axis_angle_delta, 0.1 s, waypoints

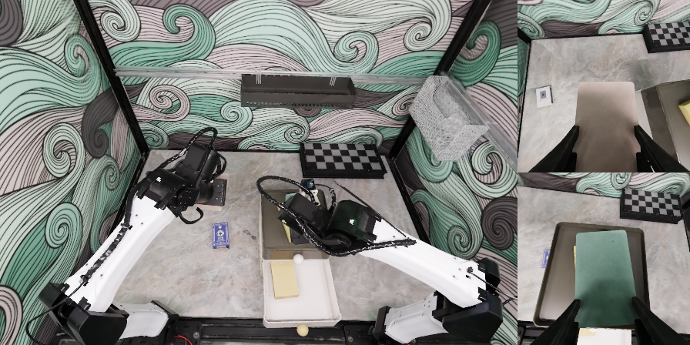R 222 -73 264, 64 3 -77, 12 -99 6, 58. L 299 181 290, 62 -11 -78, -12 -99 5, 58. Camera -144 60 877, 66 -1 -75, 2 -100 2

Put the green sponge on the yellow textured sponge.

right position: 0.0 1.1 0.1; rotation: 0.92 0.11 0.38 3.2; gripper: 5.3
left position: 0.0 0.0 0.0; rotation: 0.79 -0.31 -0.53 0.3; gripper: 5.3
